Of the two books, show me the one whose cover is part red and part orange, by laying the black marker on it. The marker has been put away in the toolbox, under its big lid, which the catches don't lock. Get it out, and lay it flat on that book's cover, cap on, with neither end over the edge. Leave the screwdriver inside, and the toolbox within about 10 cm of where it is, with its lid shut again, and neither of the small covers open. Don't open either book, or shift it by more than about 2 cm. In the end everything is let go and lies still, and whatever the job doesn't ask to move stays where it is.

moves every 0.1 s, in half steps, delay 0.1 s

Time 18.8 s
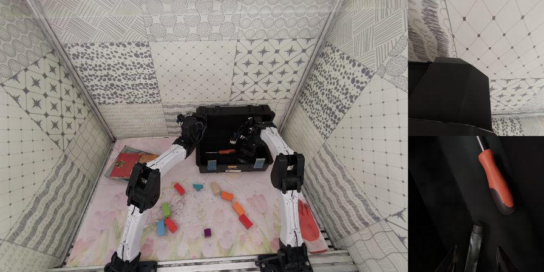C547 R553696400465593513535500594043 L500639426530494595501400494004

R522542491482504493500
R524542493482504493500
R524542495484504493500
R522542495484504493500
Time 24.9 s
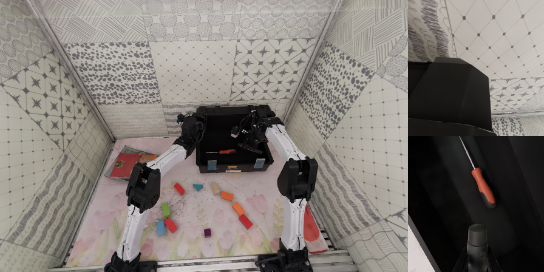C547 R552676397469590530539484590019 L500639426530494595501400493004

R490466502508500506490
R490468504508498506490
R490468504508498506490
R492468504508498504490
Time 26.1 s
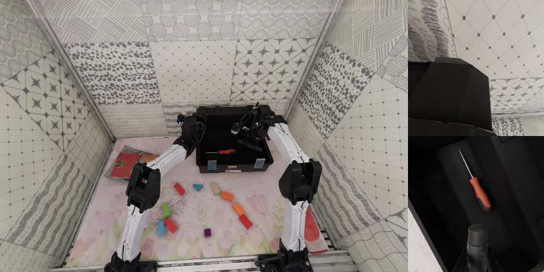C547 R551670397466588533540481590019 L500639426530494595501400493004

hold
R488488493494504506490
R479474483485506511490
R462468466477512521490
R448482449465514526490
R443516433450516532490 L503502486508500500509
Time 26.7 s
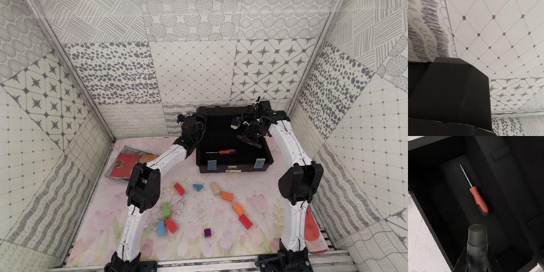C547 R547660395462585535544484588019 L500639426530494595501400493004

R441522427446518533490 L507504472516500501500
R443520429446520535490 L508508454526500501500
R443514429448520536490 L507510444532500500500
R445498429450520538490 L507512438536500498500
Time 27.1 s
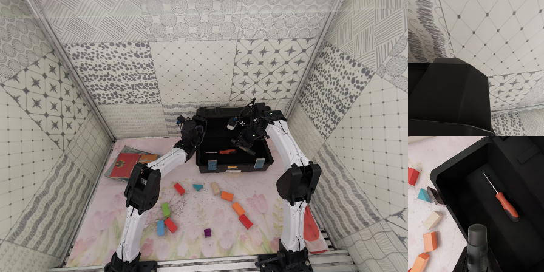C547 R538661386450584520551510585019 L500639422530487594503401485004

R445484433454520538490 L507510436538500496500
R445478437456520540490 L505512436540500496500
R445484441456520540490 L503514434540500496500
R448494451460518538490 L501516434528502495500
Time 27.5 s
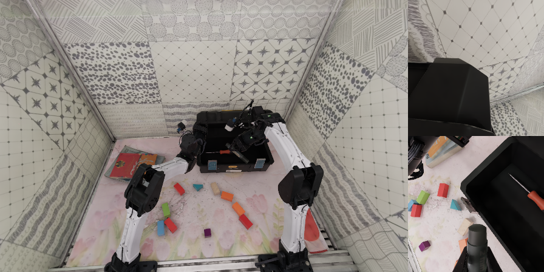C547 R531658377437577509555536575019 L501641413531470590505406467005

R452498464464516534490 L501520432518502493500
R465500480477510525490 L500514450508502492500
R478500493487506515490 L498510456502502492514
R490502500494502510490 L496510462496502494505
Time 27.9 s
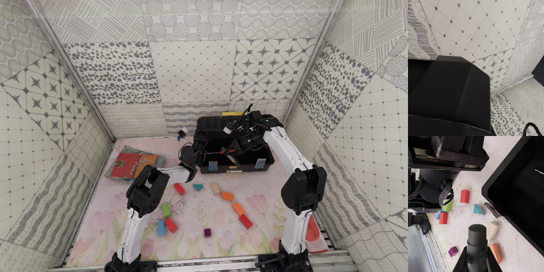C547 R525658371428569503554555564019 L503644404532461587506410457008

R494504500496502506490 L494508462494502490500
R496506498 L488500467493500486523
R498508498 L481498475493500484527
R498506498 L475486477495498480514
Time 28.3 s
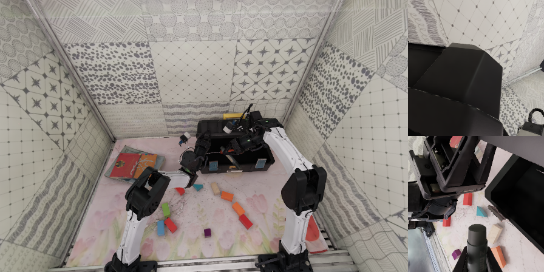C547 R524657371426567503554557562019 L505651399535468588512408462030

L469464478499496476500
L467462480499496474500
L467460482499496474500
L467458484501496472500
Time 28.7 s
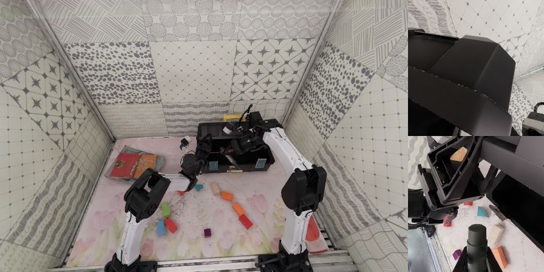C547 R523658371425566502553558562019 L506655396537473589514407466037

L466454490503494472500
L464450492503494470500
L464448494505494470500
L464448496505496470500
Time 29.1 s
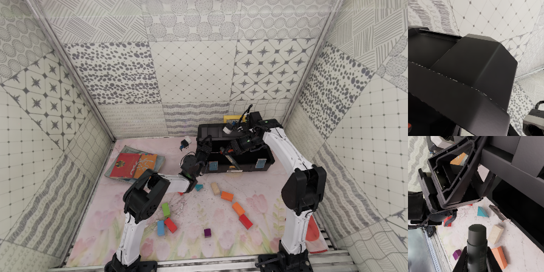C547 R523658371425566502553558562019 L506656395537475589514406468037

L464448496505496470500
L464448496505496470500
L470448495507496472500
L474446497509496474500
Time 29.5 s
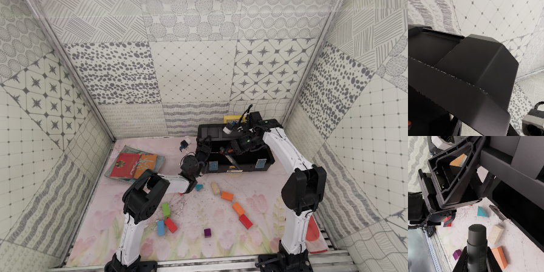C547 R523658371425566502553558561019 L506656394536475590512406469037

L480450495511498479500
L486458495511500485500
L490468496508500490500
L496480496506502496500
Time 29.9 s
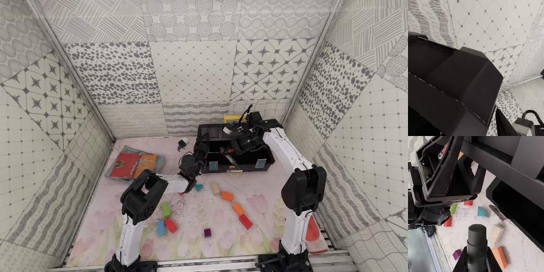C547 R523658371425566502553558561019 L503651394531471590504405468037

L502490498
hold
hold
hold
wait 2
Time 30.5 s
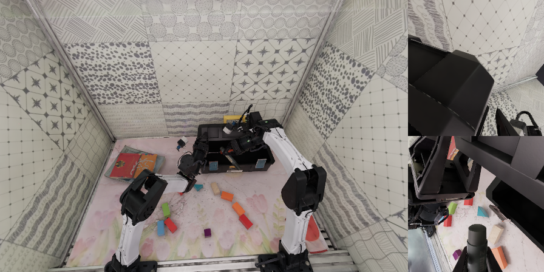C547 R523658371425566502553558562019 L502649394531469590503406466037

hold
hold
L502502492490498500520
L503506484480494499520
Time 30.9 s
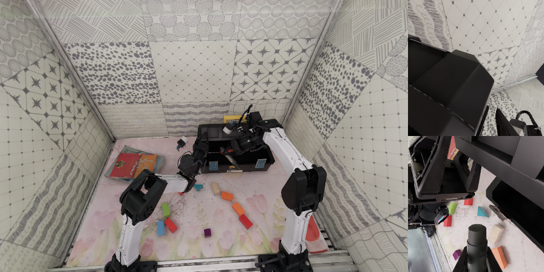C547 R523658371425566502553558562019 L502649394531469590503406466042

L499514478466494498530
L499530476454494500520
L499554480444496501528
L499574486438496501518
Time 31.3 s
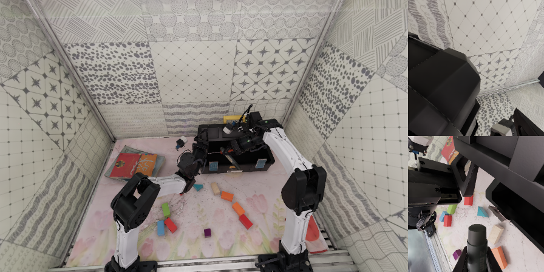C547 R523658371425566502553558562019 L502646391530477593501403475080

L496596490432496503509
L496620492428496505500
L494630492432496505500
L496626490436496503500
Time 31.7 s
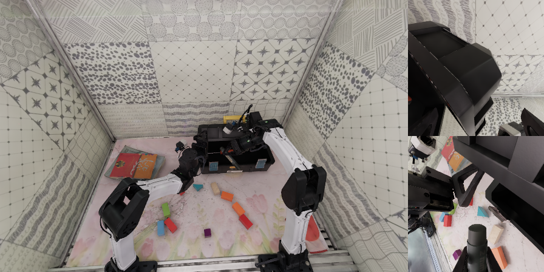C547 R523658371425566502553558562019 L502653389530501595500400501093

L495608488450494502500
L495592486460496500500
L495580484470496501500
L495582482476496503500
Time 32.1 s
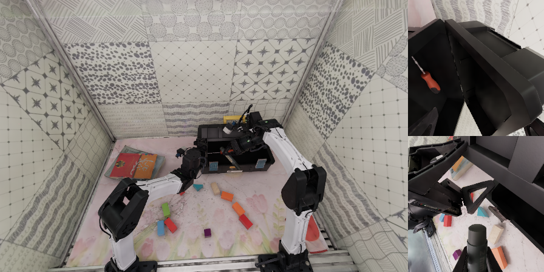C547 R523658371425566502553558562019 L501664388530519593499402521093

L491588476476496507500
L488594467478496509500
L482586459479496511500
L478570451482496509500
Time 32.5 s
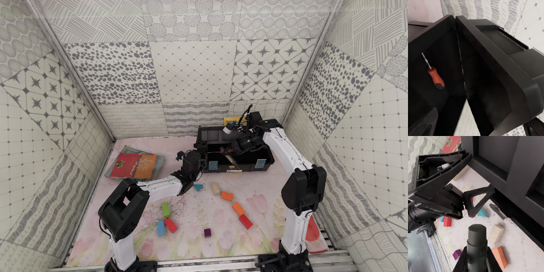C547 R523658371425566502553558562019 L501668385531522593497403524093

L476548449488494507500
L476528453494494506500
L482514459500494504500
L484508467502494502500
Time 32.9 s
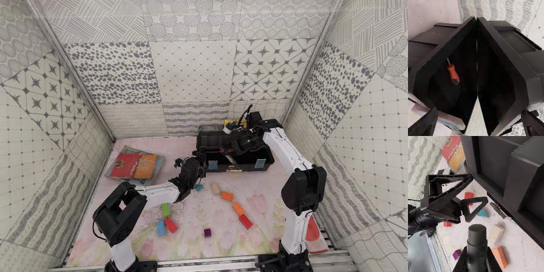C547 R523658371425566502553558562019 L499674378531527591501404529093

L485508479502492502500
L487508481502492502500
L487508481504492504500
L487508477504494504500
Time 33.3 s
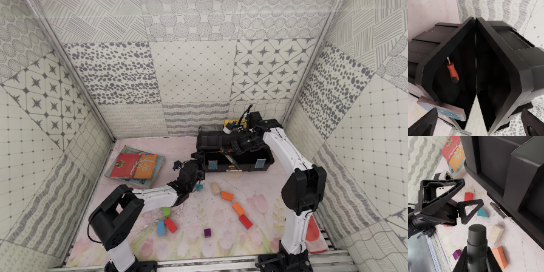C547 R523658371425566502553558562019 L498673375531525592500404527093

L485506477504494504500
L485504479504494504500
L489504485502494504500
L490508492500494504500
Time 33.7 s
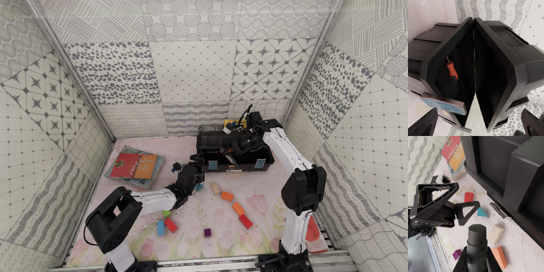C547 R523658371425566502553558562019 L498672372531523592499403524093

L490514494498494506500
L490516494498494506500
L490516494498494506500
L490516494498494506500
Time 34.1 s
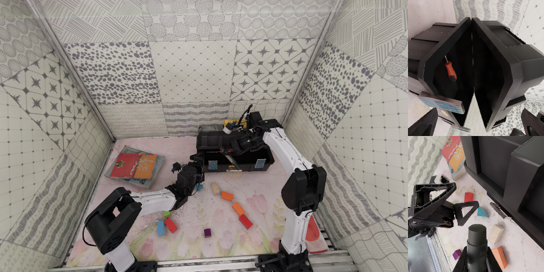C547 R523658371425566502553558562019 L497672372531522593499403523093

L492514494498496504500
L494510496
L496506498
hold
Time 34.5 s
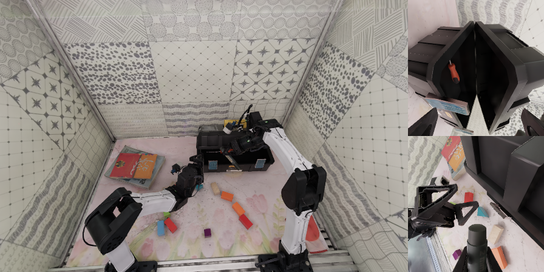C547 R523658371425566502553558562019 L496674371529523593501403524093

hold
hold
hold
R490500496496500502490 L507488480506504500460
R481500489490500506490 L512476459514508503460
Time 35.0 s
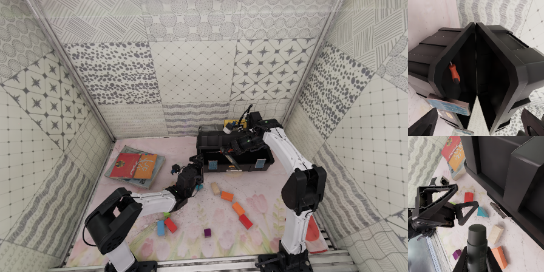C547 R523658371425566502553558562019 L496674371528523593501403524084

R467500480484500507490 L517462439520510503473
R453500472477500511490 L517448431526512501493
R453500472477500511490 L513450445524508501500
R449500472473500515490 L511450444526508501500
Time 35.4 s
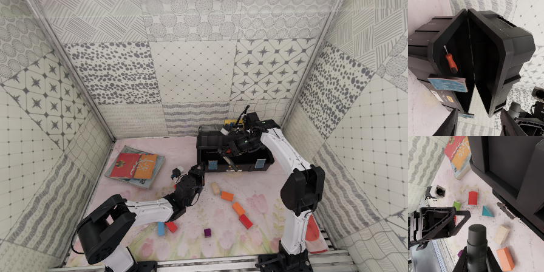C547 R520658368425566498552562559019 L499670360535516592504401516048

R445498473473502517490 L513452443526508501500
R443498475473502517490 L513458441526508503500
R441498475473500517490 L513458449524508501500
R445494479475502517490 L508462460522506501500
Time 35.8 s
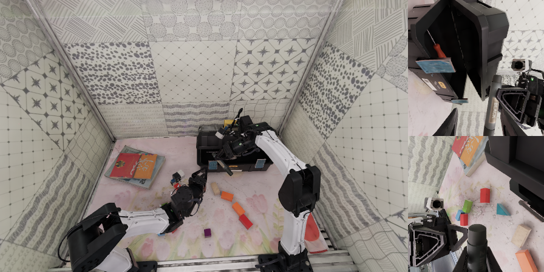C547 R513659363422561490549571550019 L502663350541505591506400503048

R453496482477502517490 L506468468518504501500
R459500486479502515490 L505474472514504501500
R468496492485502511490 L505482482510502500500
R470490495489500512490 L502490492
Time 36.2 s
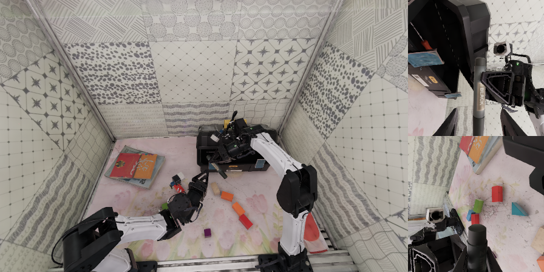C547 R507659359419556485546578542019 L503658344543497590506400494048

R472492495489500512490
R472494493490500510490
R472498493488500509490 L502504500
R472498491488500509490 L502506500
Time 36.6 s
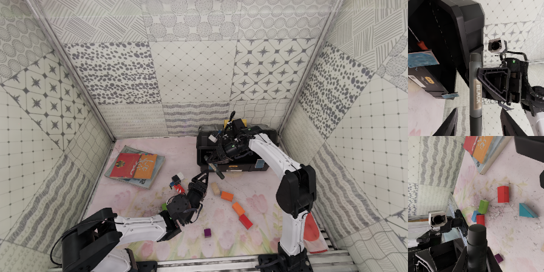C547 R504659358417554483544581539019 L503657344543495590505400492048

R474496493490500510490 L502506500
R480496495492500510490 L502506500
R484494499496498508490 L502506500
R488494499498498508490 L502504500
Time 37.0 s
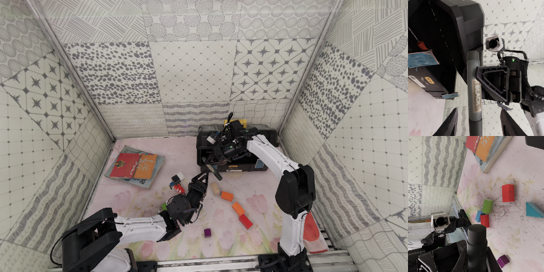C547 R502659357416552481543583535019 L503657344543495590505400492048

R488494499498498506490 L502504500
R488494501498498506490 L502504500
R488494501 L502504500
R490496502 L502504500
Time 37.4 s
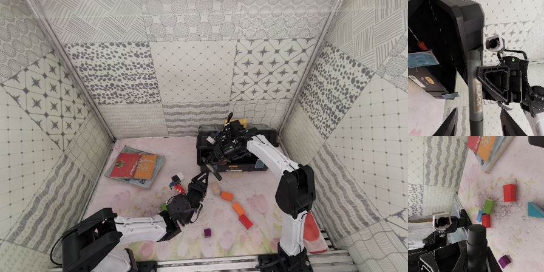C547 R502659357416551481542584535019 L503657344543495590505400492048

R492498504 L502504500
R496500504 L502504500
R498502506
R498502504
